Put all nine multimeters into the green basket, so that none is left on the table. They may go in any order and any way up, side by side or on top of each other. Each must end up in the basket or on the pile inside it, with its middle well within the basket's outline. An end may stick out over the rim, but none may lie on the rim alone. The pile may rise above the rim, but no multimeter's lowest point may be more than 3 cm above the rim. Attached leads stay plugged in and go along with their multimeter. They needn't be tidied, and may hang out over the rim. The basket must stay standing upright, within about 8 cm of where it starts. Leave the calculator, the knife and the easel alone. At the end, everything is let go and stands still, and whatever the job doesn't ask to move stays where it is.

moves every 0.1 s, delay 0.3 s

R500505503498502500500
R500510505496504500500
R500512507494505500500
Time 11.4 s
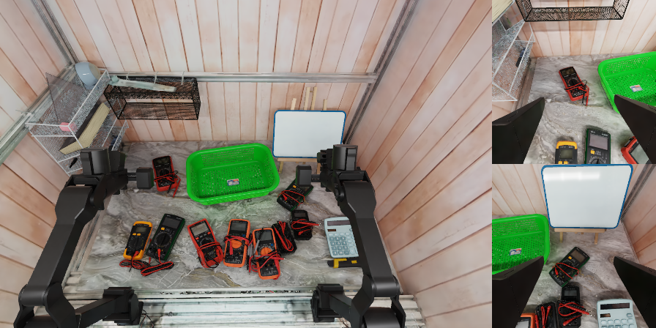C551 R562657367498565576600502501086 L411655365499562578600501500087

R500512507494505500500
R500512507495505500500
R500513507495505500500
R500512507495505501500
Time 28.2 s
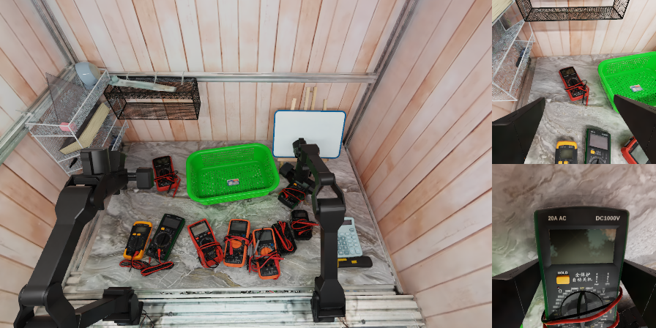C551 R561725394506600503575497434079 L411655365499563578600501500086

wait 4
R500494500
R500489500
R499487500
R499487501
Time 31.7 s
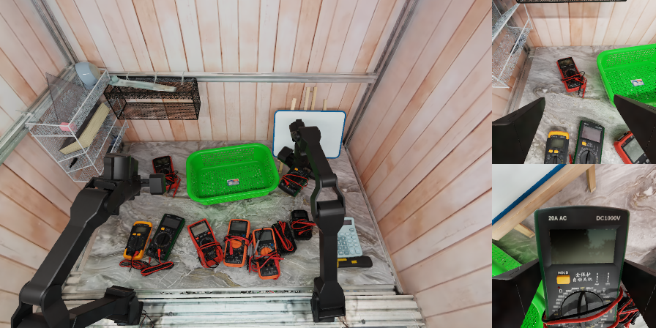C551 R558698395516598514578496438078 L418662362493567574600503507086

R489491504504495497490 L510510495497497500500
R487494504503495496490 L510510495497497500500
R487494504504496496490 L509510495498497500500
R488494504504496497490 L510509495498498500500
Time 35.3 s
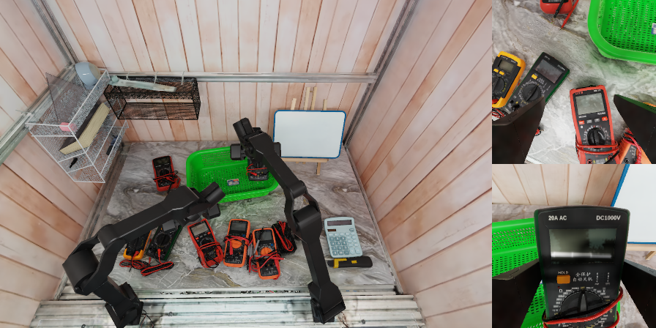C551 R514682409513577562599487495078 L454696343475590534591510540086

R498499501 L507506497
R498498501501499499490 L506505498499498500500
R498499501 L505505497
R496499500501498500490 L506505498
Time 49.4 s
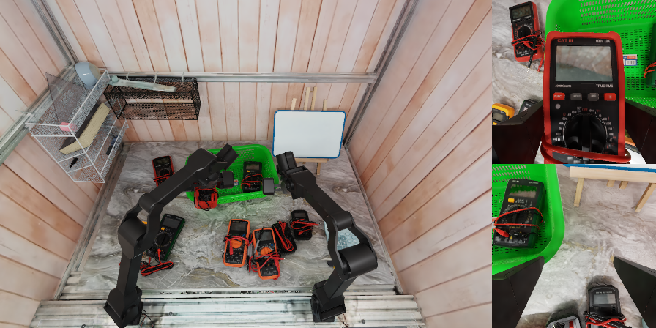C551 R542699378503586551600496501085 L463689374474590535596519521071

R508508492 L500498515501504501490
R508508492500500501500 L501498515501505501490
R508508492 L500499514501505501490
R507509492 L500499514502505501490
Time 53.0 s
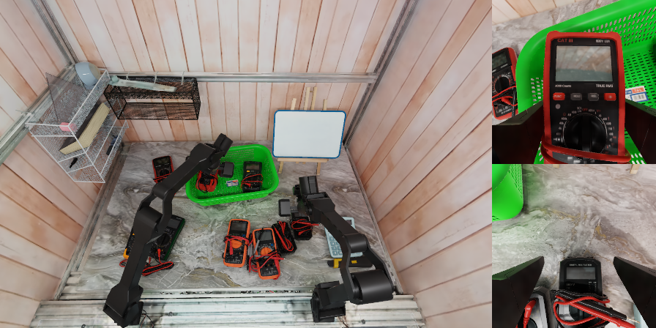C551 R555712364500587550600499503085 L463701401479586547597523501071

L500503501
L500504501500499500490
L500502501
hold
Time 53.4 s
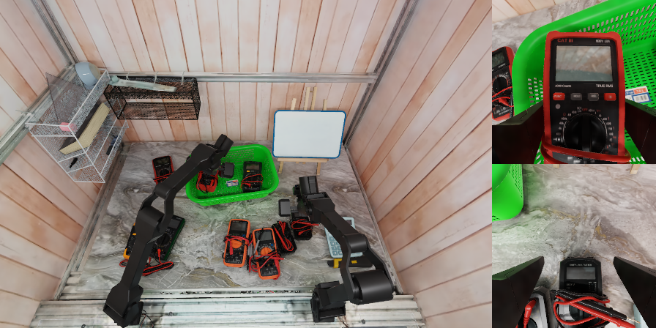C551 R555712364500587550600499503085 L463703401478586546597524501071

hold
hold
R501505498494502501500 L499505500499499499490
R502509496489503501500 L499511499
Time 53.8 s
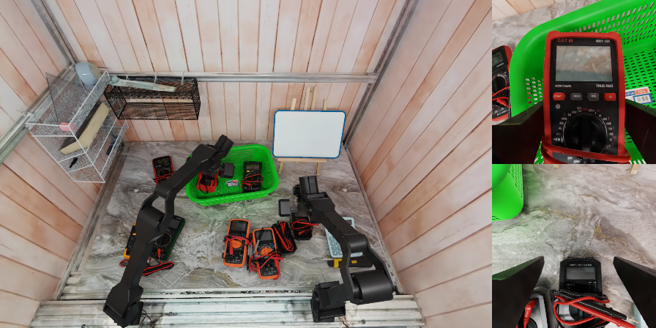C551 R555712364500587550600499503085 L463704402478586546597524501071

R502507496491502500500 L499509499
R501508498496501500500 L500509499498499501490
R500509500 L500508499
R500510499 L499509499
R500508499 L499510499499499500490
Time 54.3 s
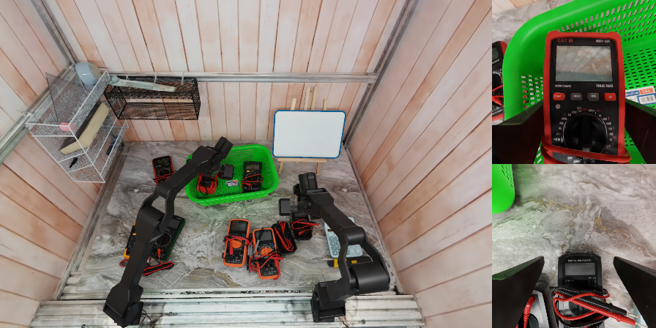C551 R556714363501591541600499500085 L462707401478587544597524502071

R500507499 L500508499
R500506499 L501505499499499499490
R500505499 L500506499
R500504500 L499504500
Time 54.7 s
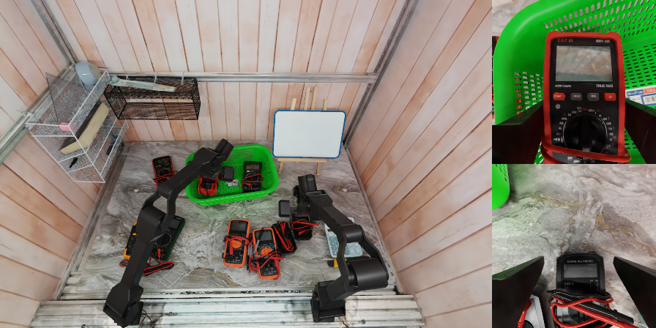C551 R556718363501591541600499500085 L462710401477587543597524503071

R500505500 L499505500
R500505499 L499505499499499500490
R500505499 L500504499
R500505499 L500504499
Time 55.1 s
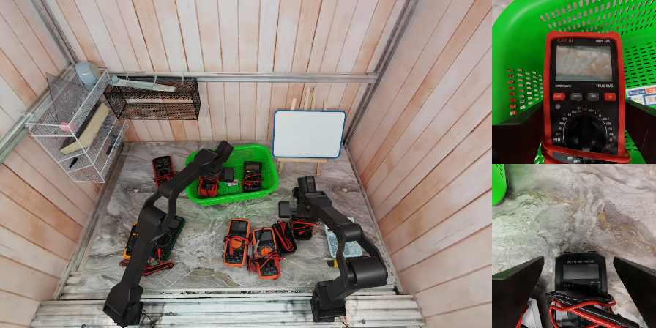C551 R556719363501591541600499500085 L462713400477588542597524504071

R500505499 L500505499499500500490
R500505499 L499505500
R500505500 L500504500499499500490
R500505500 L500505499
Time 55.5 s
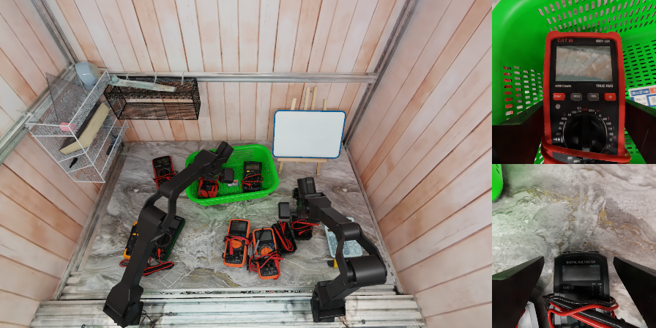C551 R556721363501591541600499500085 L462714400477588541597524504071

R500505499 L500504499
R500505499 L500504499
R500505500 L500504499499500500490
R500505499 L500505499
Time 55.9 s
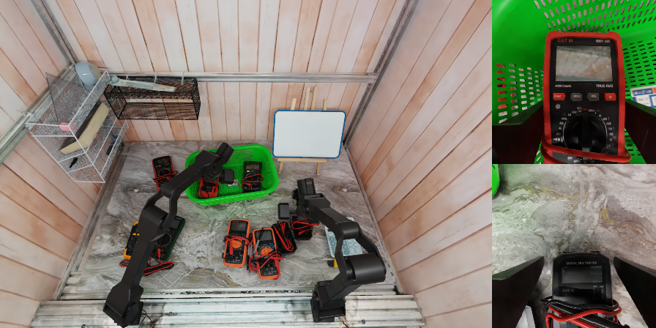C551 R556722363501591541600499500085 L462716400476589540597524505071

R500505499 L500505499
R500505499 L500505499499499500490
R500504499 L500503500
hold
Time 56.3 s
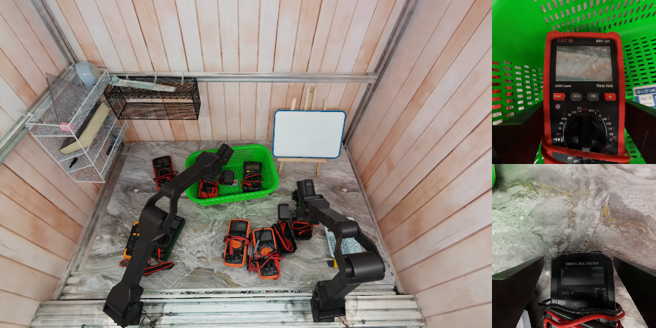C551 R556724363501591541600499500085 L462717400476589539597524505071

hold
hold
R500501500499500500460 L500501500500500500516
R500500500499500500460 L500501500500500500516
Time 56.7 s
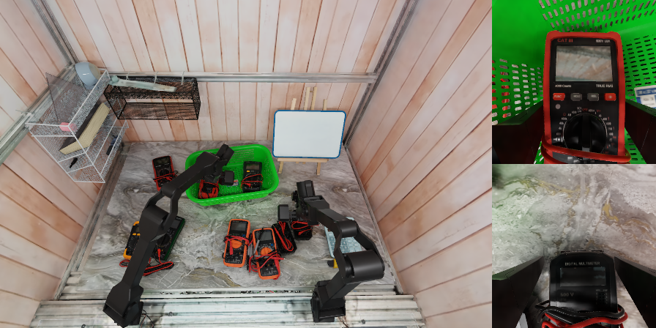C551 R556725362501591541600499500085 L462718400476589538597524505071

R500499501500500500460 L500500499500500500515
R499499500500500500460
R500500500500500500460 L500495499
R500500500500500500460 L500490498
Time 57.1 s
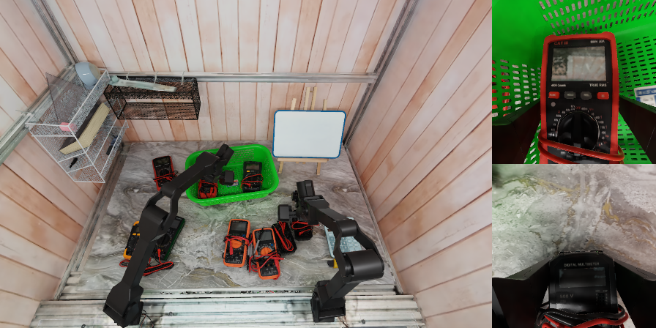C551 R556725362501592540600499500060 L462718400476589539597524506087

L500486498
L500486498
R500495500 L500486498
R500490500 L501486497500500499500
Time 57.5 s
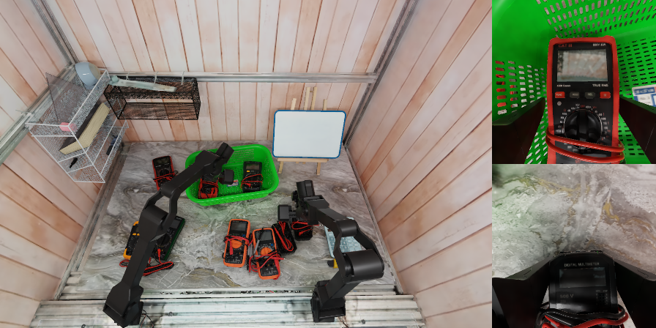C551 R556725362501592540600499500060 L462714399476589539597524505086

R500486500 L501486497
R500486501 L501486497500500498500
R500486501 L500486497500500497500
R500486501 L501486497501500496500
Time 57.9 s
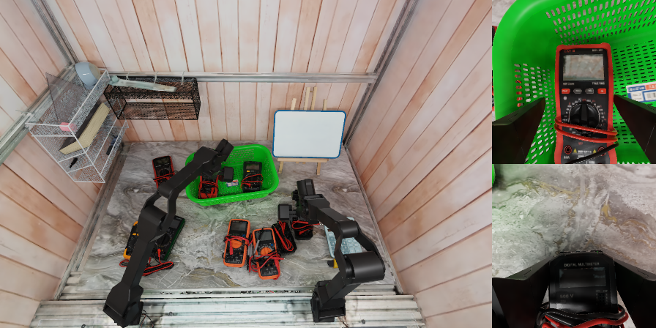C551 R556723362501592540600499500060 L462710399476589539597524505086

R500486501 L500487497501500496500
R500486501 L501487497501501497500
R500486501502500500490 L501486497501500497500
R500487500 L500487497501500497500
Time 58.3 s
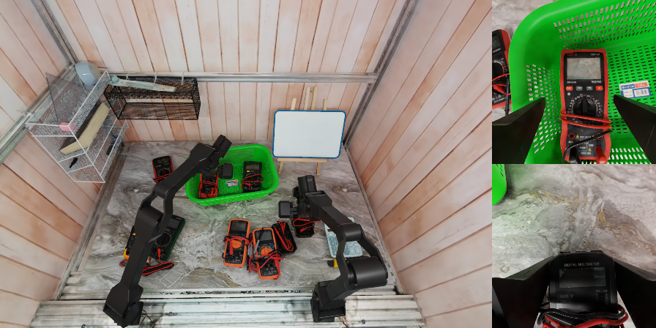C551 R556717362501592540600499500060 L462703398480590540598519506086

R500489500 L500492498
R500493500 L500497499
R500495501
R500494501
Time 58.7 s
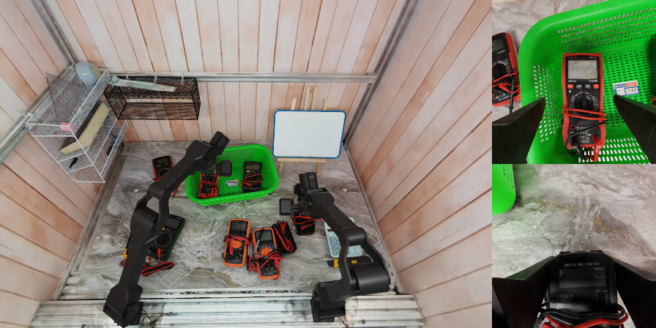C551 R556713363501591541600500500060 L462699397484590541599515506086

R500494500501500500490
R500495500
R500496500
R500496501
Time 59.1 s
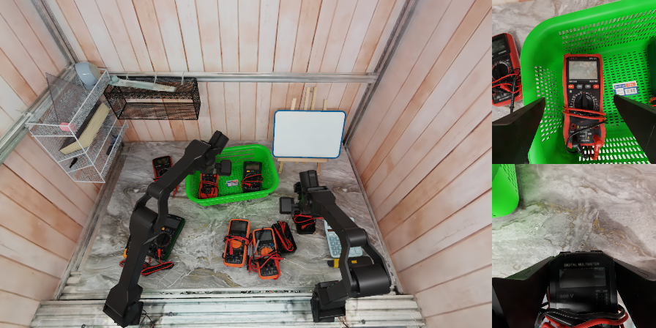C551 R556710363500591542600500500060 L462698397484590541599515506086

R500495501501500500490
R500494500
R500494500
R500495501
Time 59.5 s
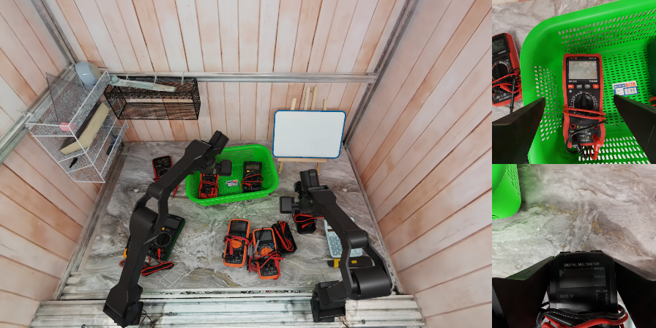C551 R556709363500591542600500500060 L462698397484590541599515506086

R500497501
hold
hold
hold
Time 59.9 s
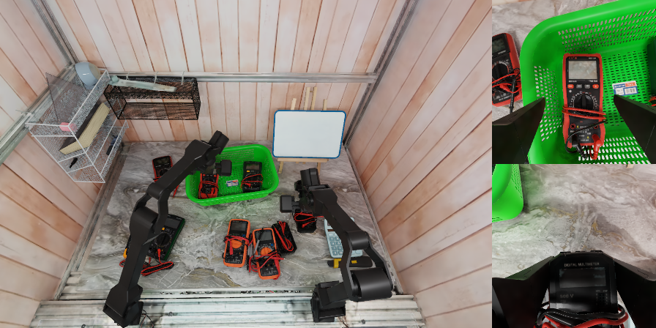C551 R556707363500591542600500500060 L462698397484590541599515506086

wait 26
R495497503501500500490 L496500496
R491494506 L492501492
R489493507501499500490 L490500490500501499500
R490494507 L489500490
R490494507501499500490 L489499490
R490494508 L489499490501501500500
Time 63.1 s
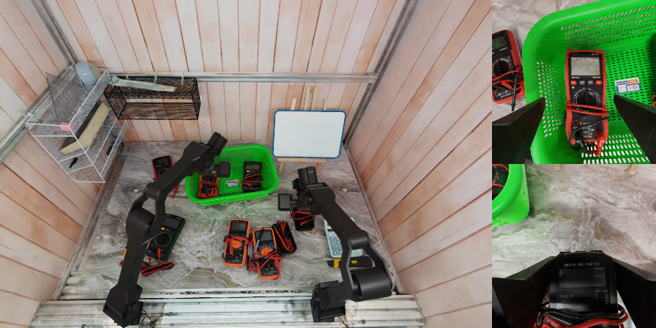C551 R554706364500590544600500501060 L460699395484590541599515506086

R489494508501499501490 L490499490
R489494508 L489499491
R490494507 L490499491501501499500
R490494507501500500490 L490499490
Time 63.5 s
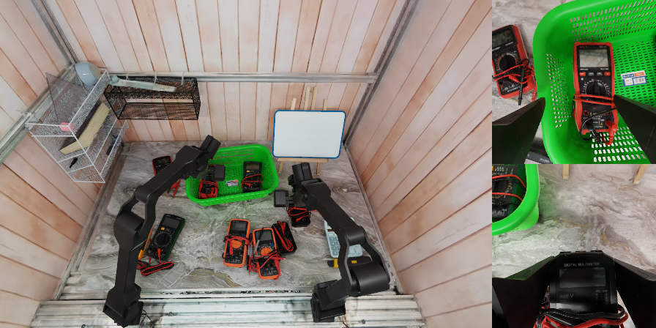C551 R550703367499589545600500502060 L456698390485590541599514504086

R490494507 L490499490
R490494508501499501490 L489499491501500499500
R490493508 L489500491
R489494507 L489500490501501500500
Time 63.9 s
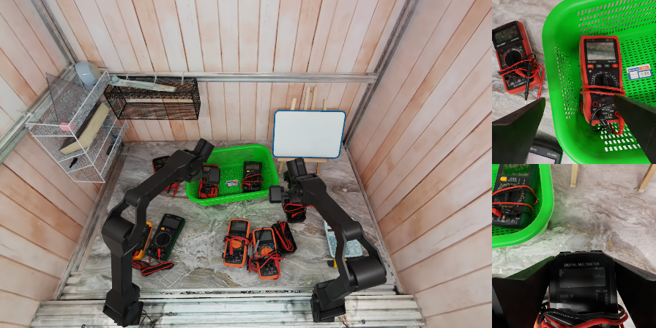C551 R545701370498589546600500503060 L452698387486590542599513504086

R489494507501500500490 L490499490
R489494507501499501490 L490499490
R490494508 L489499490501501499500
R489494508 L489499490
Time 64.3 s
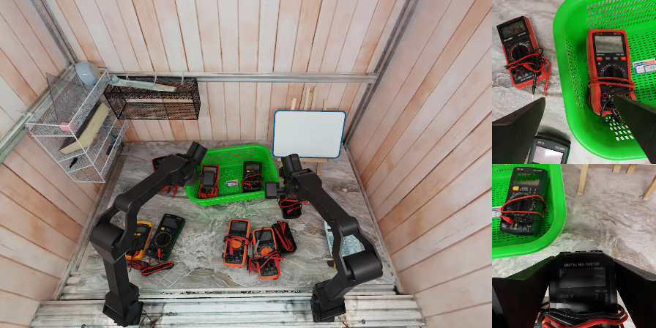C551 R541698373497589546600501504060 L448697383487589543599513503086

R489496508501500500490 L490499491
R489497508 L490498491
R488498508501499501490 L489499490501501500500
R488497508 L489500490
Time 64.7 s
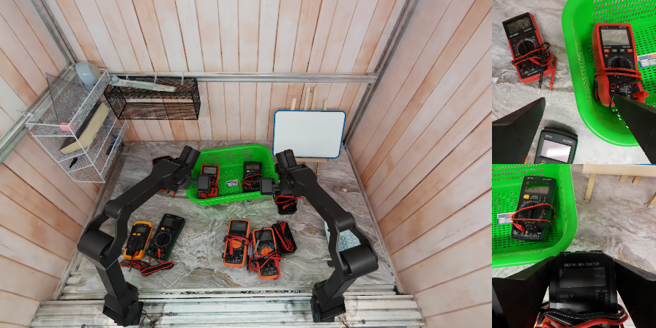C551 R536696376496588547600502505060 L443697378488589544599512502086

R488498508 L489500490
R489498508501499500490 L490500490501501499500
R489499508 L489500490
R489499508501499501490 L489500490
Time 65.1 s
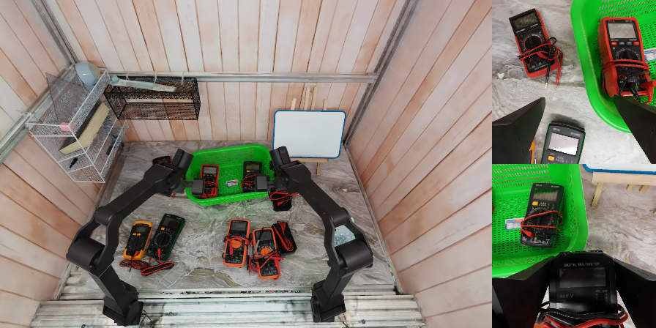C551 R532695379495587548600502506060 L439696375489588545599512502086

R488498509 L489499491
R488498508 L490501490501501499500
R488498508501500500490 L490502490
R488498508502499501490 L490504491
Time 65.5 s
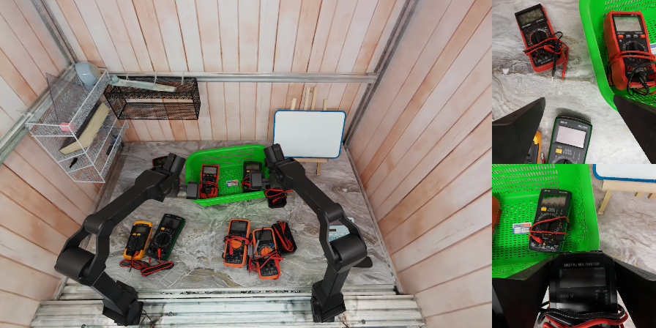C551 R528695382494587549600503508060 L435696371490588546599511501086

R488498509 L490504491
R489498509 L490504491501501499500
R489498508 L490504491
R488499508501499501490 L490504491
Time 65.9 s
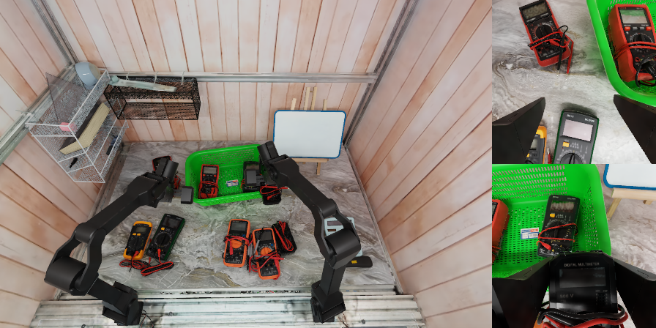C551 R522694386492586551600504509060 L430697367491588547600510500086

R488498508 L490505491
R488498508 L491505491
R488497508501499501490 L490505491501501499500
R488499508 L490504491
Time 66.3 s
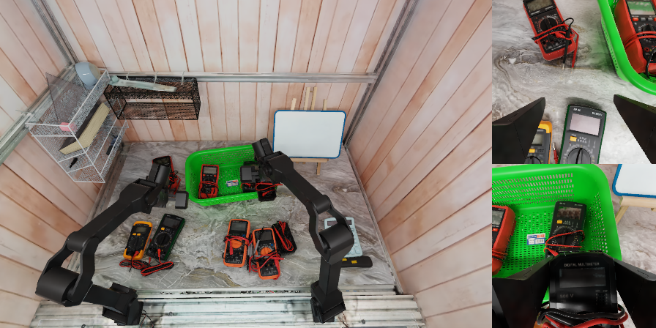C551 R518693389491585551599504509060 L427699363492588548600509499086

R489498509 L490505491
R488497509501499501490 L490504491
R489498508 L490504491501501500500
R488498508 L490504491
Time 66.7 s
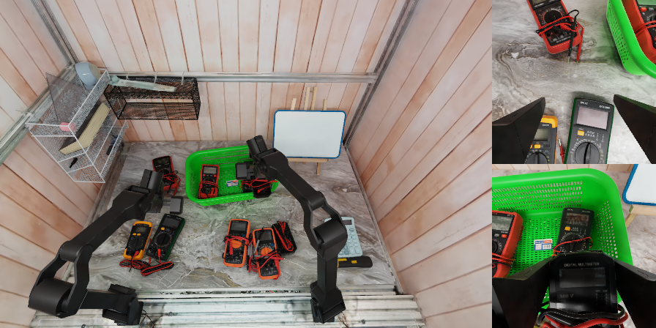C551 R513692392490585552599505511060 L423701359494587548600508499086

R488498508501499500490 L491505491
R488498508 L490505491500501499500
R489498509501499501490 L490504491
R488497508 L490505490
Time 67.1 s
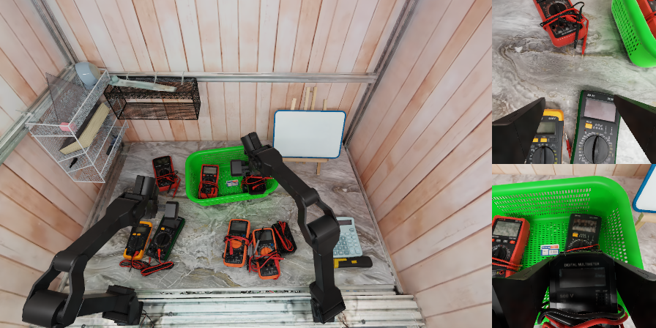C551 R508692396489584553599506512060 L419703355494587549600508498086

R488498508501500501490 L490505491501501500500
R488499508 L490505491
R488499508501499501490 L490505491
R489499508 L491505491501500499500
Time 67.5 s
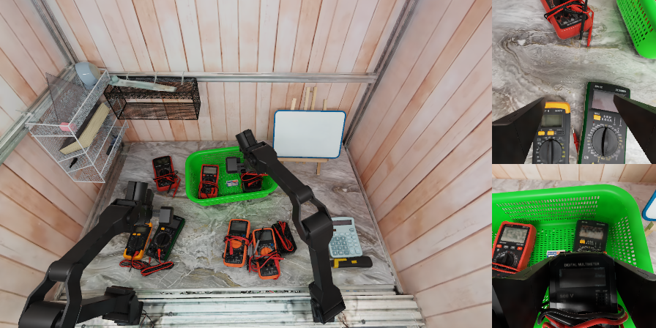C551 R504691398487584553599506513060 L415705352495587549600507497086

R488499509 L490505491
R489500509501500501490 L490505491
R489503508 L491504492501501500500
R491507507501499500490 L492503492
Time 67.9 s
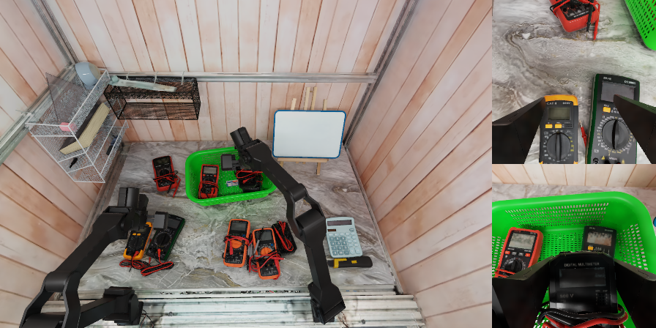C551 R498690402486583554599507514060 L411707348496586551600506497086

R490508507 L494503494
R490509506 L496502496
R491509506501500501490 L497501497
R492510506 L497501497
